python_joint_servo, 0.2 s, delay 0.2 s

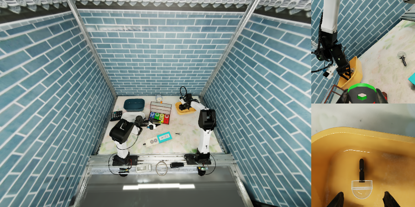R joints 3 126 97 -37 -7 -17, 517 -260 49, 41 14 -90, 36 -93 1, 52. L joints -24 107 32 76 63 44, 272 16 155, 5 -100 0, -70 -4 -71, 33. Camera -107 61 891, 63 -1 -77, -1 -100 1
right.servo_j([0.047, 2.196, 1.702, -0.639, -0.119, -0.303])
right.gripper.move(0.052)
left.servo_j([-0.422, 1.872, 0.557, 1.335, 1.101, 0.764])
left.gripper.move(0.033)

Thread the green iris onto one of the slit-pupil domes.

right.servo_j([0.050, 2.224, 1.673, -0.592, -0.121, -0.305])
left.gripper.move(0.025)
